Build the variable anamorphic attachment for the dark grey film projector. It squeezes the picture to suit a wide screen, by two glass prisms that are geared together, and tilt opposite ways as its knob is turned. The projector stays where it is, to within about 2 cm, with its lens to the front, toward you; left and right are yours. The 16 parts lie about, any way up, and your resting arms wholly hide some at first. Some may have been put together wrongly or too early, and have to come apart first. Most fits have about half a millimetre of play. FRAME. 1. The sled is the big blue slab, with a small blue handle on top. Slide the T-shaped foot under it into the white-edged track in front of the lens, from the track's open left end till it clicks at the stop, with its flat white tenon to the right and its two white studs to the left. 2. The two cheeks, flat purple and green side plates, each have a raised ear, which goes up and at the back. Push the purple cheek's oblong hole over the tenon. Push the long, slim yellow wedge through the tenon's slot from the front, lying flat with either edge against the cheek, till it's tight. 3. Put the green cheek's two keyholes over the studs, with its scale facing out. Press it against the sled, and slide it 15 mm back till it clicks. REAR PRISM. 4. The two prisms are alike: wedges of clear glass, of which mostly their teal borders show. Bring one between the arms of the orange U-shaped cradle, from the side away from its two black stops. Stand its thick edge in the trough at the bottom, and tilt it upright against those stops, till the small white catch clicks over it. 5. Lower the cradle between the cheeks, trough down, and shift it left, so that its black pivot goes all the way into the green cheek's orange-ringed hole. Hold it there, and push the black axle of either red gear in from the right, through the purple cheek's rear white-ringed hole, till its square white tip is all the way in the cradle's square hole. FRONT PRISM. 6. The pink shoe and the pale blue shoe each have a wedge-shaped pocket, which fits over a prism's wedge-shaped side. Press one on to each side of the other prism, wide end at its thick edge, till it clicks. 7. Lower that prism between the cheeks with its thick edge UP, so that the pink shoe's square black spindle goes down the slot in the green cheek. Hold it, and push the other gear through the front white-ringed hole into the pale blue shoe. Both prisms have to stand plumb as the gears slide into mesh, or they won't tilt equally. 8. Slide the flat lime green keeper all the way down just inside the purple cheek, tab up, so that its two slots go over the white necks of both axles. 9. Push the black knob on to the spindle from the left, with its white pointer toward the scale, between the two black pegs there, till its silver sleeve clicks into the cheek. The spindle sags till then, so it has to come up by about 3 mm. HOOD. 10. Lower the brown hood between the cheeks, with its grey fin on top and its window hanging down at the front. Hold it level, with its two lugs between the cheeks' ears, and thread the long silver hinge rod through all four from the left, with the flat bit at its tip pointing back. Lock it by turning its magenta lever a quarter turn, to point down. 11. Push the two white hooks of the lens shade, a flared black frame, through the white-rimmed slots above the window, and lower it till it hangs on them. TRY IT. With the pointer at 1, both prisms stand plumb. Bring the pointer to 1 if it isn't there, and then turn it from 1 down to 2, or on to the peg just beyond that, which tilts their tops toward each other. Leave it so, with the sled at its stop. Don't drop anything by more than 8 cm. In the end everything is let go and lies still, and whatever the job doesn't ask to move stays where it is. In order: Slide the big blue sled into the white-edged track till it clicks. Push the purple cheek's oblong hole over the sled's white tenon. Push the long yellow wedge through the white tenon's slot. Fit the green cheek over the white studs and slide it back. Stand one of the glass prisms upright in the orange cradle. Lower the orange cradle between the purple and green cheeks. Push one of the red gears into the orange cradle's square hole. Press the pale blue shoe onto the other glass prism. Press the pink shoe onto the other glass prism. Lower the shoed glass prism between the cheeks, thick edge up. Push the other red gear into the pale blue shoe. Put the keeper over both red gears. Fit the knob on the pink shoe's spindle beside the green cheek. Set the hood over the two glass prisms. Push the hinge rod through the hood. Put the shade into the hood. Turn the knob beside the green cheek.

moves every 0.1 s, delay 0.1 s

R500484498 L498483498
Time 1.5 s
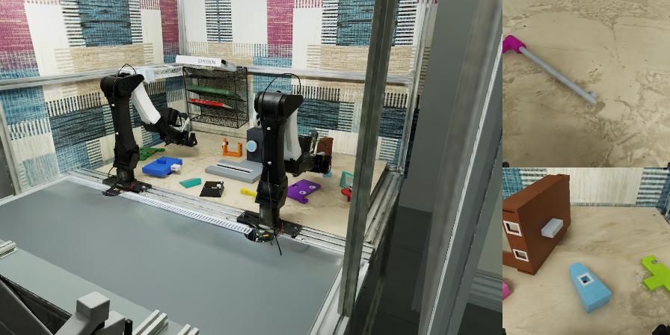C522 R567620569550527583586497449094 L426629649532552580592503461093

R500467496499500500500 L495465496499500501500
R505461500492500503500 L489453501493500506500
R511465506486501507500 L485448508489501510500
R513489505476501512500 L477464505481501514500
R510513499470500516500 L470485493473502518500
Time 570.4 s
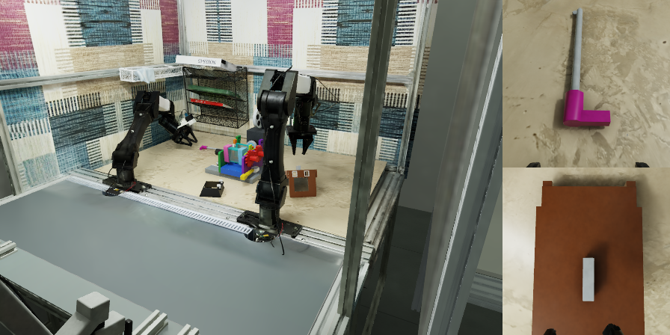C522 R547610557499600509599500511034 L431637667581554477473500404055

L502497501
L501498501
hold
hold
hold
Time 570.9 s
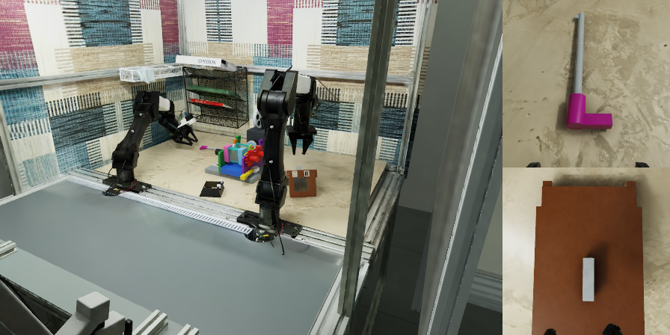C522 R547610557499600509599500511034 L432637667582553477473501404055

hold
hold
L500501498
L500501498
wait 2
R501513501 L511507495
R502523502499500499500 L520512491
R502530501 L525514491500501500500
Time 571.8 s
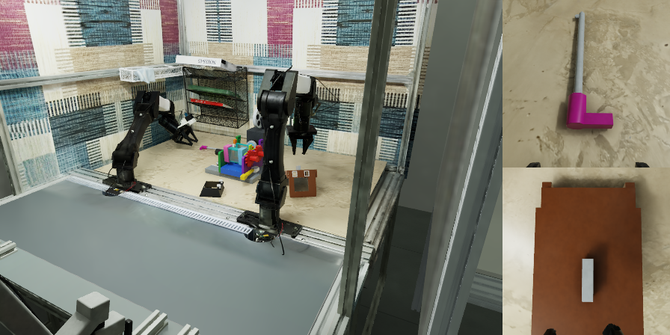C522 R547611557499600509599500511034 L432639666582553476473499404055

R501531500 L527504496504501499500
R500526501 L520496504507500500500
R500521502 L512497504506499501500
R499519501 L507498505505499502500
R498518500 L506499504505500502500
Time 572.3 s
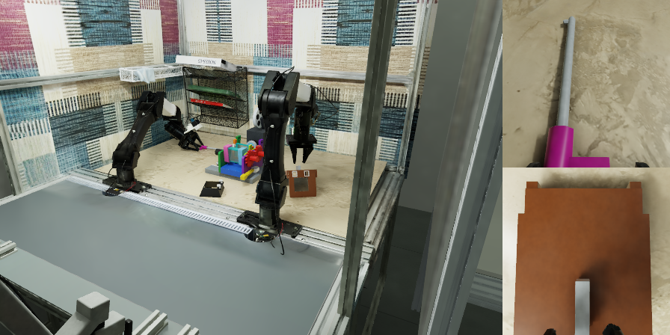C522 R548619558500600508599499511034 L440643663583550474472497404055

R498517499 L506500503505500503500
R498514498 L505500502505500503500
R498514498 L502499501504500503500
R497514497 L501500501504500504500
R496514496 L500500501504500504500
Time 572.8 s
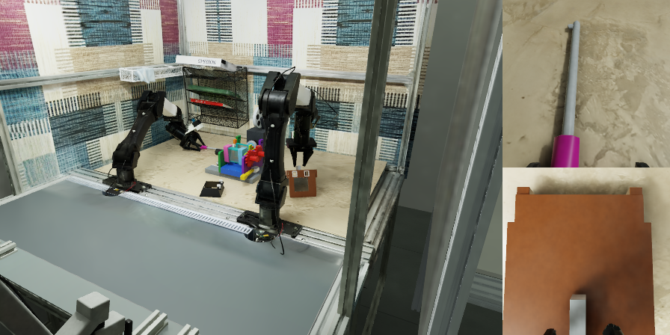C522 R548623559500600509599499511034 L442643663584549475473499404055

R497512496 L500499501504501504500
R497509496 L500499501503501504500
R497508496 L500499501503501504500
R497507495 L500499501502500503500
R496507494 L499499501502500502468
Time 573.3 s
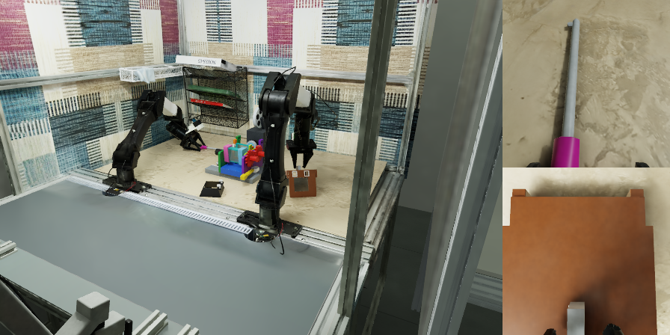C522 R548624559500600510599499511034 L442643663582551476472500404055

R497506495 L499499501501500501468
R498504497 L499499501500500500483
L499499501500500500487
L499499500500500500487
L499499501500500500487
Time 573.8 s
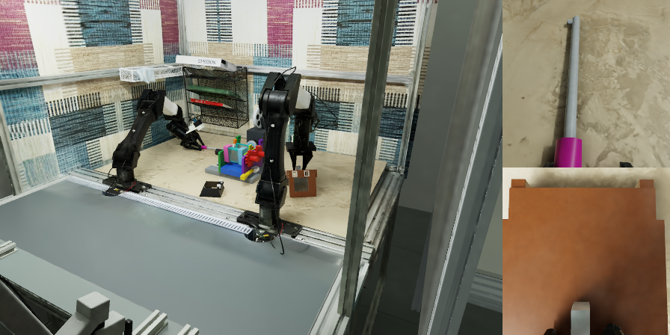C522 R548626558500600508599499511034 L442643664582553476472500404037

R499500500500499500466
R499500500500499500466
R499500500500499500486
R499500500500499500491
R499500500500500500491
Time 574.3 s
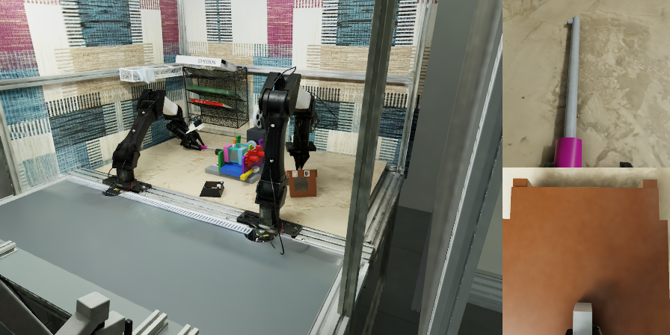C522 R548626558500600508599499511010 L442643664581553476472500404037

R499500500500500500491
hold
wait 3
R500483500 L502482497
R500466499 L503465494500501499490
R494447501501503498490 L508452479500504498490
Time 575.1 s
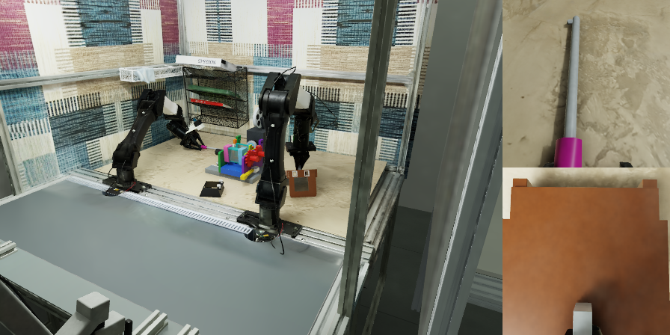C522 R547625558500600507599499511010 L442643663581554476472499404037

R488435502502507495490 L514439467501507497490
R473436505503512493490 L518438453502510497490
R464440506504518491490 L519446444500511497490
R464449506506520491490 L514460445499510497490
R470455505507522492491 L509470450498508497490
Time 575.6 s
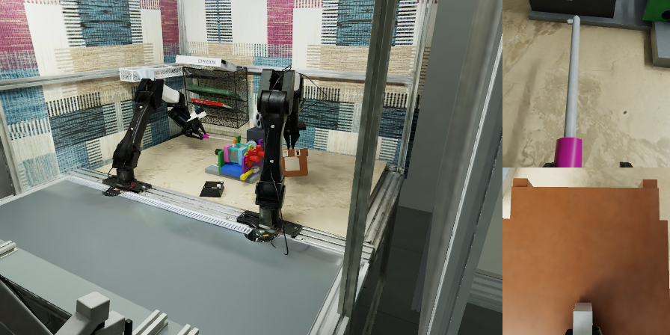C522 R537606564506599511600493506010 L447624650578554469462501407037

R478460503508522493491 L506475457498507497490
R479459503511522493491 L505477461499506497490
R477459504513521494490 L505477463500506497490
R478461503513519495490 L504479466500505497490
R478459503515519496490 L503483474500504497490
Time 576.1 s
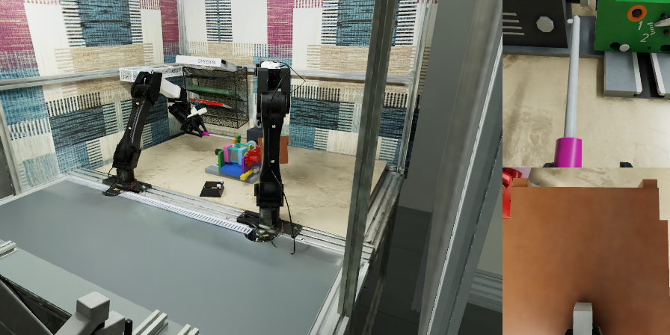C522 R523595566515597516598487487010 L449616634575553461454499411037

R478459504516520497490 L502487481499503497490
R480463504515518498491 L501490486499502497490
R479468509515518499491 L501492489499501498490
R478473515515517500491 L501492490
R477478518514516500491 L502492492
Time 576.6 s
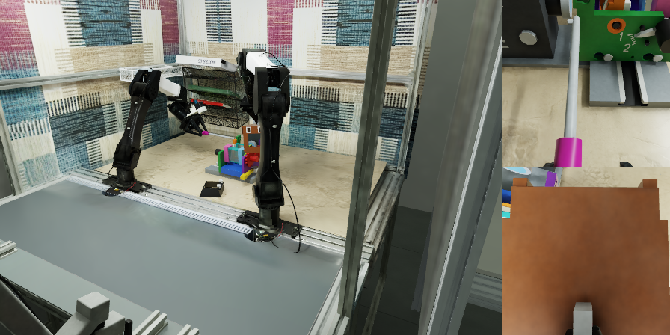C522 R510584568520594529595490470010 L450614630574552458451500413037

R476485524513514501491 L501492493
R476489528512513501491 L501493494
R478492531512512501490 L501493494
R480496530511510501491 L501494494
R484497526511509501490 L502495496
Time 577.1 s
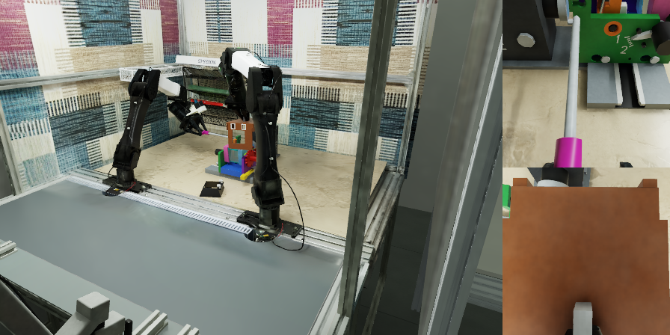C522 R497584576521591535591494459010 L450613629574552458451500413037

R488495523511508501490 L502497498
R490493522511506501491 L502498500
R492491520510505500490
R494491519510505500491
R497489516509504500491
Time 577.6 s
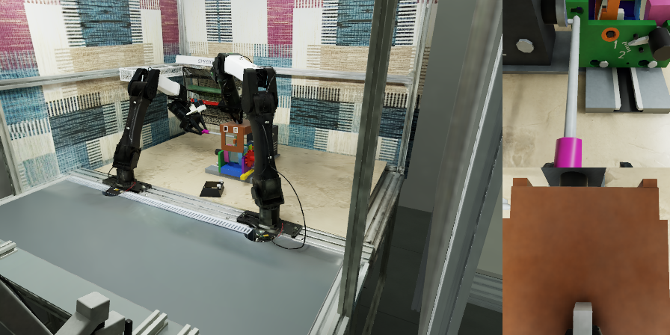C522 R491587581522590537589497454010 L450612628575551458451501413037

R500491513508503500491
R502493511507503499491
R502496510507503499491
R503499508506502499490
R503500507505502499490
